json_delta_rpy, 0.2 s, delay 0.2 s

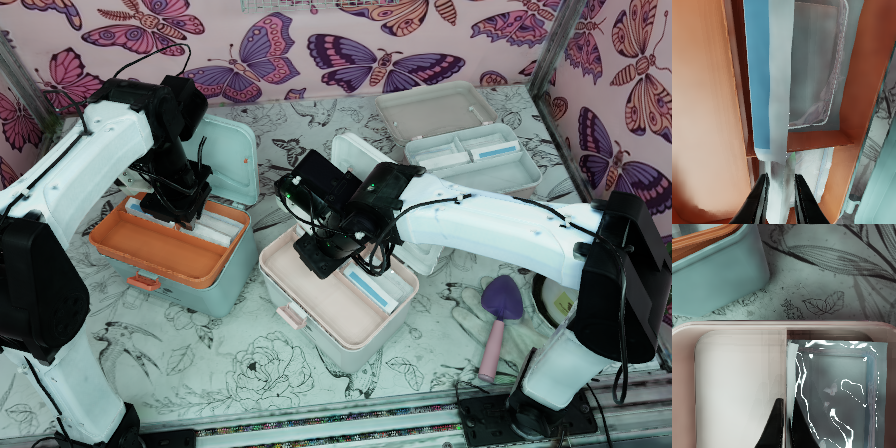R 248 -5 140, 31 28 -91, 63 -77 -3, 2. L 324 194 151, 1 1 -100, 89 -45 0, 18. Camera -128 5 782, 55 -6 -83, -10 -99 0

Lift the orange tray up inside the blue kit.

{"right": {"position": {"x": 0.1, "y": -0.3, "z": 0.1}, "grip": 0.00}, "left": {"position": {"x": -0.2, "y": 0.7, "z": 3.0}, "rotation": {"roll": -0.5, "pitch": -0.5, "yaw": 0.1}}}
